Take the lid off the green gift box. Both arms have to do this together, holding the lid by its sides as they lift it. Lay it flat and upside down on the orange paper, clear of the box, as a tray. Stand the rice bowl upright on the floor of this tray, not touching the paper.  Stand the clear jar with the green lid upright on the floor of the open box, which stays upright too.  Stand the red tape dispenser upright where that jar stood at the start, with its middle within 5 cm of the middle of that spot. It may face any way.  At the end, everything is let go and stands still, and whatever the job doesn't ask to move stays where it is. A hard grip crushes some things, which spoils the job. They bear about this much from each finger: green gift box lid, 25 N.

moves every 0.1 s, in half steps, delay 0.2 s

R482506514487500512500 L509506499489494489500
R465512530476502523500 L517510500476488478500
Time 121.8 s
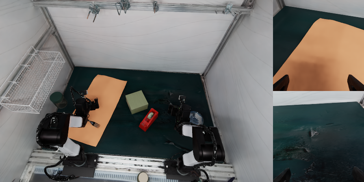C556 R574727369508548588599501490095 L420730380497547588599492507095

R449510545466504534487 L526510499469484469500
R437510549462504539487 L529500502466478466500
R433518537454506543470 L530500494464476465486
R428524526449506545477 L531508486460474466486
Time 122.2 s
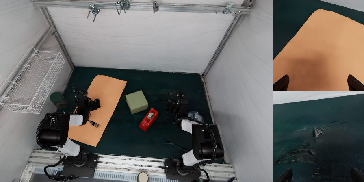C556 R568726377503559581598513487078 L425733380501560580597480514092

R425524519447506544466 L535508481457472467476
R422520513449506545477 L538506478457470467483
R423514505449506545467 L543504478457470467475
R425510501448506547478 L543510476456470469483
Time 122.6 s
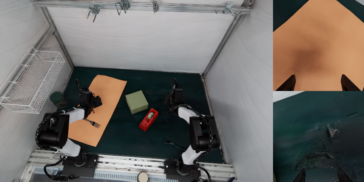C556 R558727384492574567594528480034 L432732379504573568590468529062

R423504499449506545472 L547516473452472469475
R422500496449506545483 L554516471450472468484
R421496489448506542500 L558512471450472468476
R421494483445506543500 L561508469452472469484
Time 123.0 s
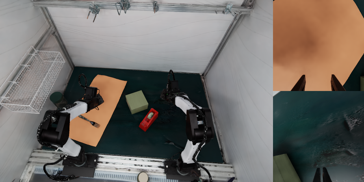C556 R549726389479583552586541470000 L439732378509584553580462546031

R421490477444506541500 L561506468449472470480
R421486470443506543500 L561504468449472470488
R418482463441506542500 L562500466447472471488
R417478460440506541500 L562498461445472471495
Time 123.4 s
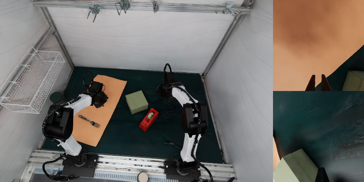C556 R539724391465587536576548457000 L449732377517591538568462563003

R417472466444506541500 L561494457444472472500
R416468473446506542500 L560492454442472472500
R441478469458504531500 L561488452442472472500
R461488466469502520500 L561484452440472471500
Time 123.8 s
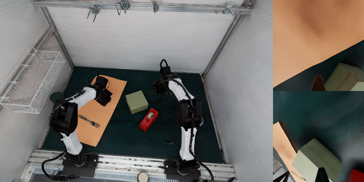C556 R528719392451585521566551445000 L459730376527594521554468578000

R477498464476500512500 L559480452440472473500
R482496474484498509500 L557476451438474472500
R484496481488498508500 L556472453437474474500
R484494485490498509500 L552472453439474475500
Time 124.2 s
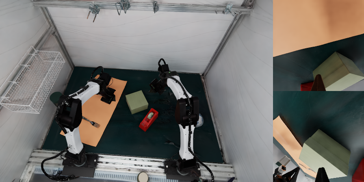C556 R526719390448584515563549440000 L468726374538592505540479589000

R486496486491498507500 L538480457451480482500
R490498492494498504500 L533480457453482484500
R496500494 L530480460456484486500
L532478467459486484500
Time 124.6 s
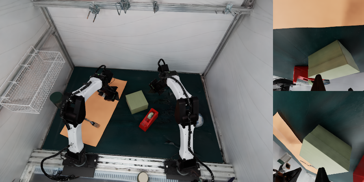C556 R525718388445583511562549439000 L473723373548588493529492595000

L525482467462488488500
L523486468466488489500
L523488474467488492500
L522488476467488492500
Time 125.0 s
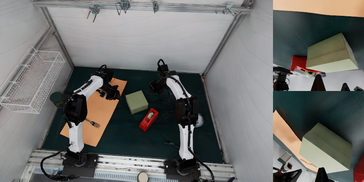C556 R524718388445583510562549438000 L477721372553584488523499597000

L522486481467488492500
L519488477469490492500
L514490475472492494500
L510494474478496496500
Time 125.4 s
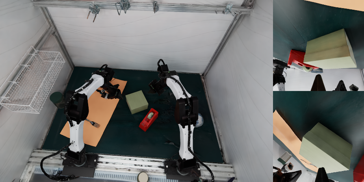C556 R524718388445583510562549438000 L479719373557581485519505598000

L508496473480498497500
L507496477482498497500
L505496476481498499500
L505498476483498500500
